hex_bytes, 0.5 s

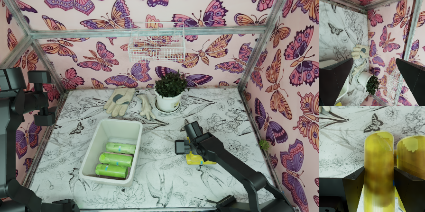R 149 799 408, -1 87 49, 100 0 2, 43. L -400 508 472, 0 62 78, 2 -78 62, 86. Camera 883, -1 77 63, 100 1 0

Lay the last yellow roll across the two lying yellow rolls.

7FB7FB81680482A802590800800800800800800014
